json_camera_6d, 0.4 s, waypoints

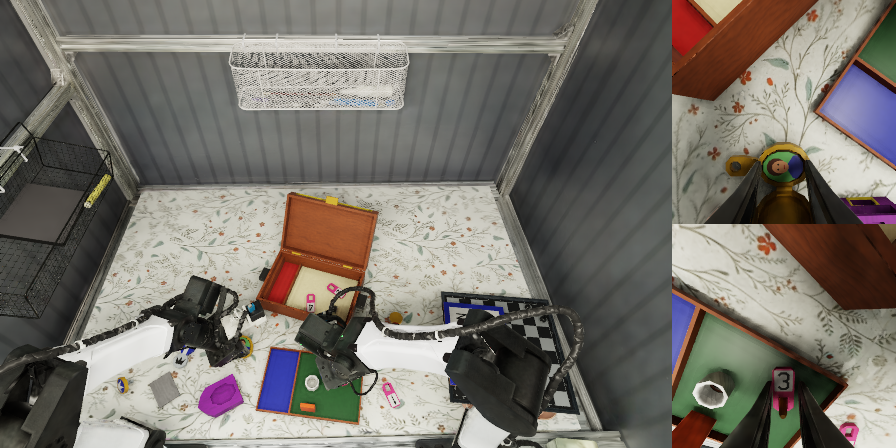R 10 320 854, -7 47 88, 92 -31 24, 29. L -218 274 888, 38 41 83, 48 67 -56, 47. Camera 882, 0 -63 -77
{"right": {"position": [0.010, 0.320, 0.854], "rotation": [-0.384, -0.826, 0.412, 0.921, -0.308, 0.240], "gripper": 0.029}, "left": {"position": [-0.218, 0.274, 0.888], "rotation": [0.787, -0.613, -0.061, 0.482, 0.674, -0.560], "gripper": 0.047}}

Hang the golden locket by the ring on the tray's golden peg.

{"right": {"position": [0.008, 0.300, 0.829], "rotation": [-0.383, -0.828, 0.409, 0.921, -0.306, 0.241], "gripper": 0.027}, "left": {"position": [-0.223, 0.251, 0.860], "rotation": [0.764, -0.646, 0.002, 0.537, 0.633, -0.557], "gripper": 0.046}}
